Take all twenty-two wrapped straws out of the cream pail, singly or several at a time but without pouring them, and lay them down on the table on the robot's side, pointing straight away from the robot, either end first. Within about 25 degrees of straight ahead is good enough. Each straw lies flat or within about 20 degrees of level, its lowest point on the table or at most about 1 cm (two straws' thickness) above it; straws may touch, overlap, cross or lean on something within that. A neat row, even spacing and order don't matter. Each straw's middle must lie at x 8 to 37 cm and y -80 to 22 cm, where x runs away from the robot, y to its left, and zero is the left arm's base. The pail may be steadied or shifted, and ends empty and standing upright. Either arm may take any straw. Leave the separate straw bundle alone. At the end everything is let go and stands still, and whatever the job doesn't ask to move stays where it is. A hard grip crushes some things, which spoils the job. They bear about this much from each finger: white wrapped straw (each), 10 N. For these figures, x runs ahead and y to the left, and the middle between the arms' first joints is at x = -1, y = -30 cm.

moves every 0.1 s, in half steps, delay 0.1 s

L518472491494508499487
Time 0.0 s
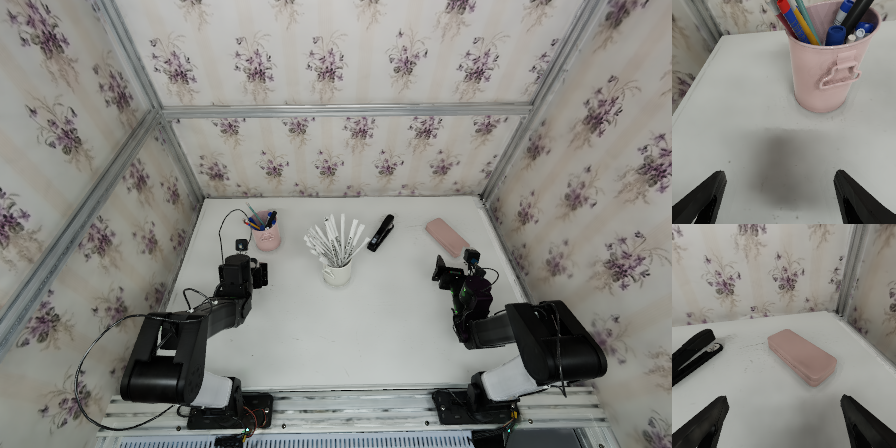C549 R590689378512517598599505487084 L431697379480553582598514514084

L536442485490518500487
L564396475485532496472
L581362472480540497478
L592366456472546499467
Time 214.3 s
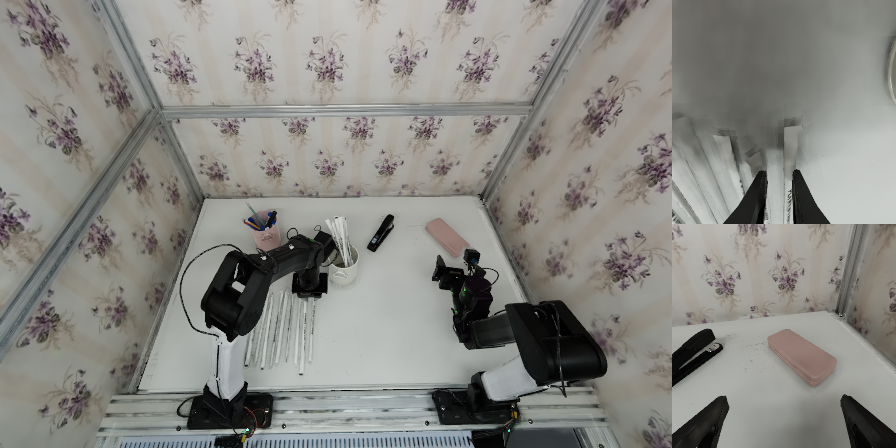C549 R590689378512517598599505487084 L482714358499600495600501501018

hold
L500476503
L501456504
L504432515508504491500
L510412527518508481500
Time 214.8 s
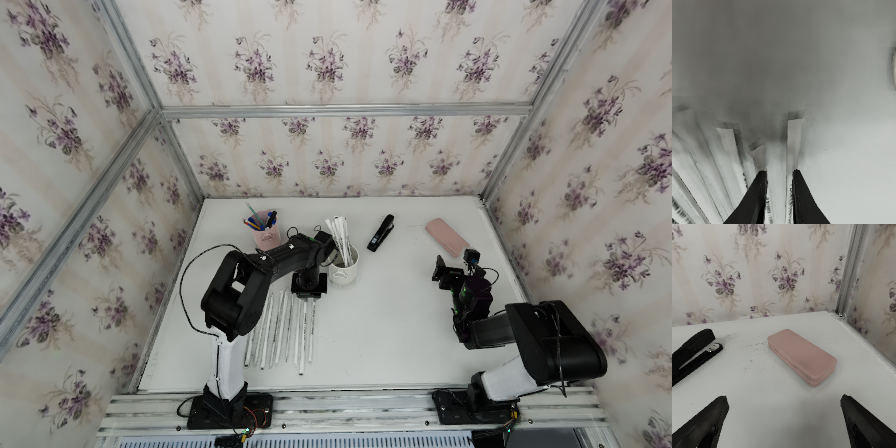C549 R590689378512517598599505487084 L482713358498600493600502501018

L512406543528516467500
L519406558537522455500
L525414574544528445500
L532424576549532441500
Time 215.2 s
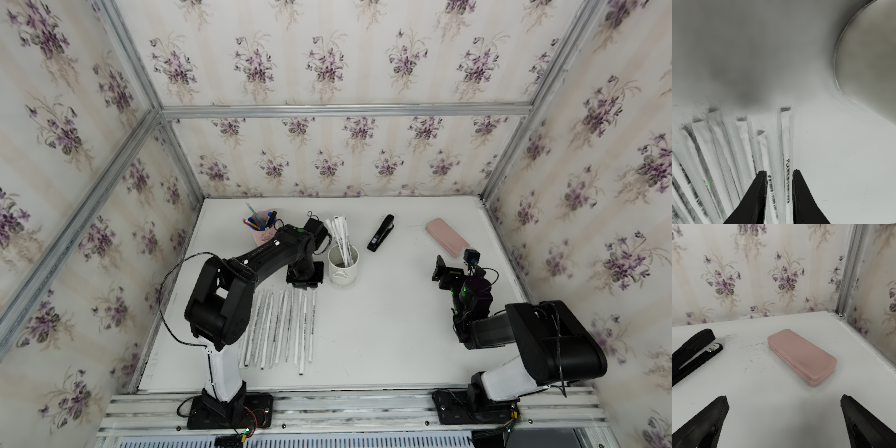C549 R590689378512517598599505487084 L481701363511599504599489496018

L537428577549536439505
L543424580552536436505
L546416585557538435505
L548408584560538433500
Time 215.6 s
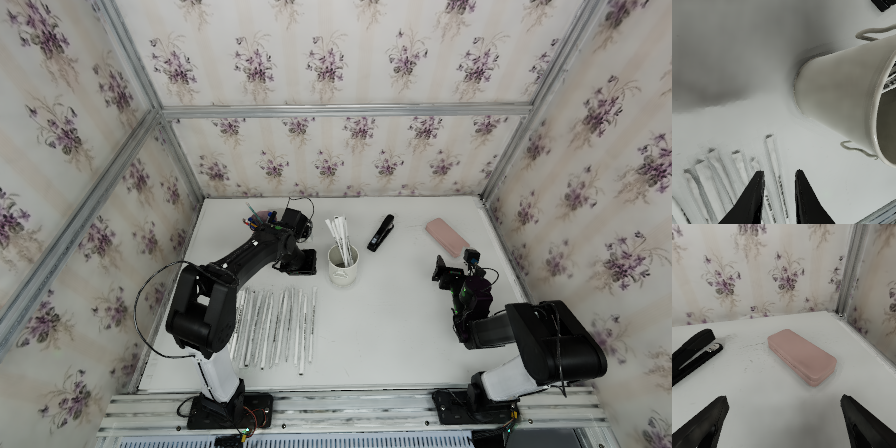C549 R590689378512517598599505487084 L483695372537591517592466482023

L548402584563540433500
L547396583564540432500
L544394579565540434500
L543402575564538435500
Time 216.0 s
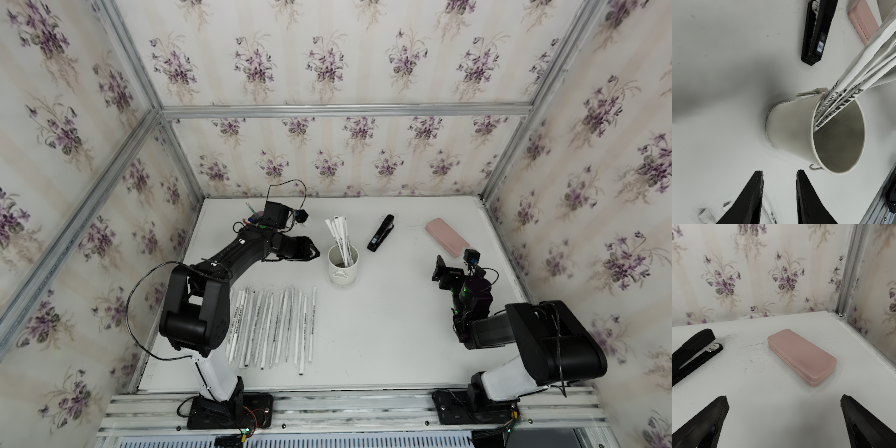C549 R590689378512517598599505487084 L486686384564571529576448462024

L539420563555536444500
L534430549549532451500
L526440531539524466500
L519446518530518477500
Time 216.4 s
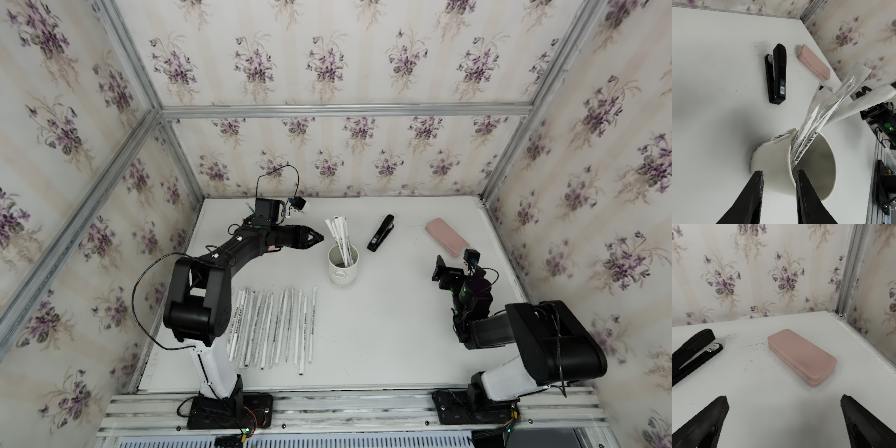C549 R590689378512517598599505487084 L489679393582548532557440443024

L513458510522512483500
L510468507516510488500
L506474508516508491500
L505478506514506492500
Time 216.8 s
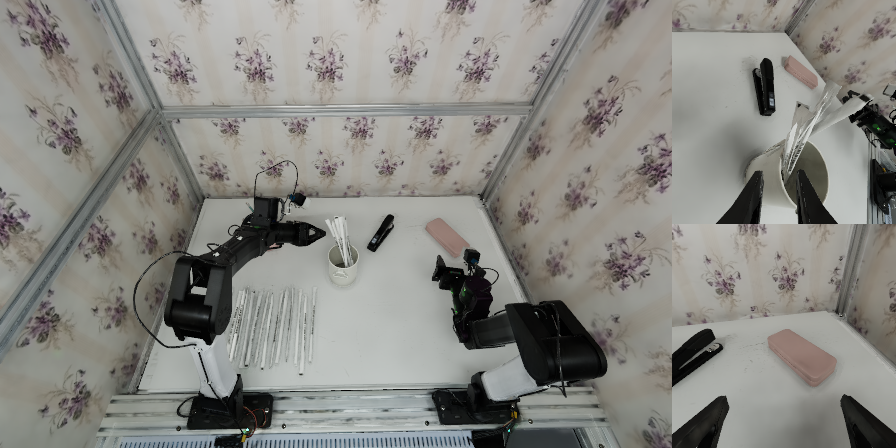C549 R590689378512517598599505487084 L491675394586541532551441438024

L503482508512506493500
L502488506509504496500
L502494503
hold
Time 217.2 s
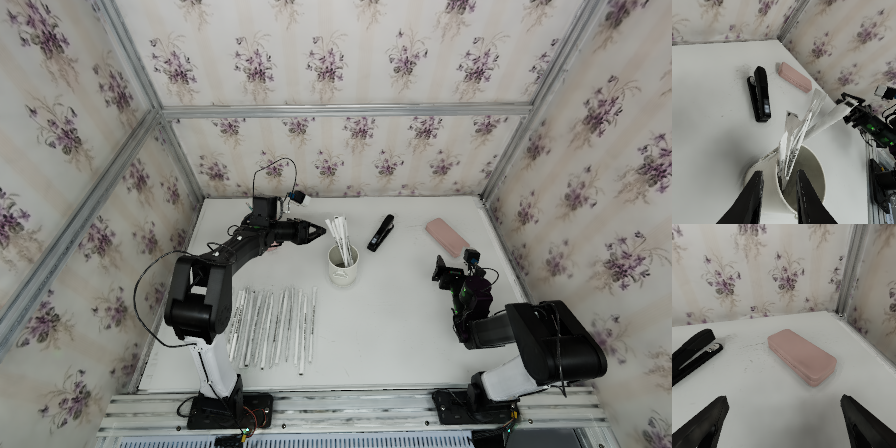C549 R590689378512517598599505487084 L492673395588536531548442434024

hold
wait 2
L513502500
L525504504
L542510509
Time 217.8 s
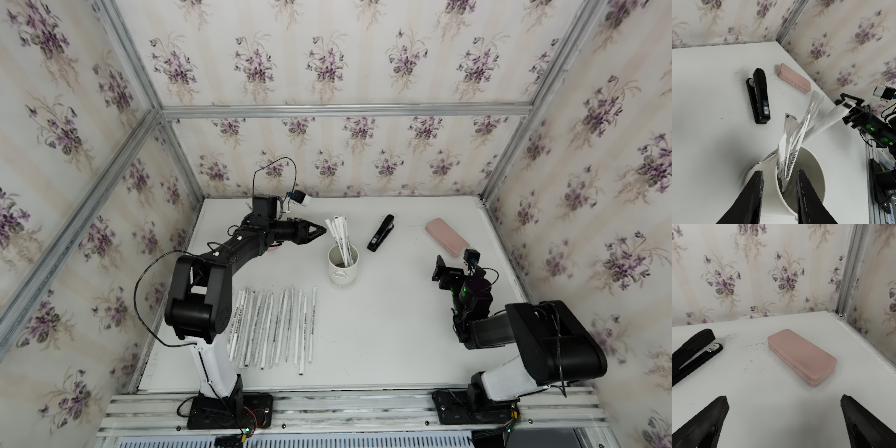C549 R590689378512517598599505487084 L492673395588536531547443433024

L555516514
L556516518
L548508524501494502500
L527496522503492500485
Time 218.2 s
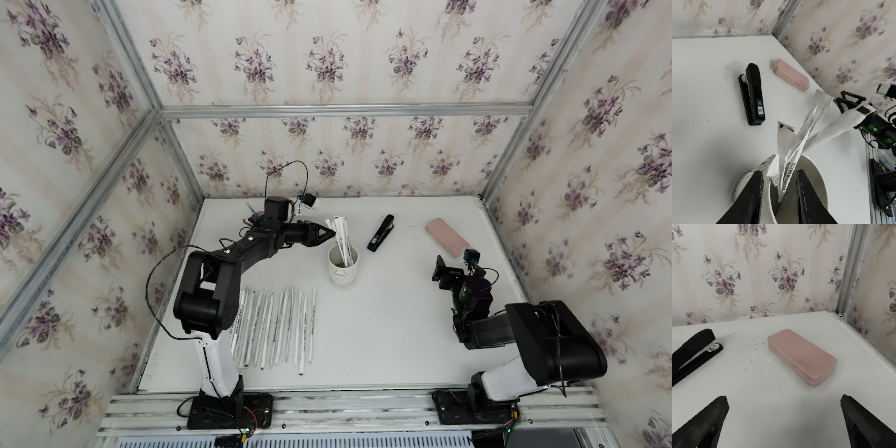C549 R590689378512517598599505487084 L499677395589536529546442433024

L513488520503492500485
L505488516503494500492
L504492512
L503494510
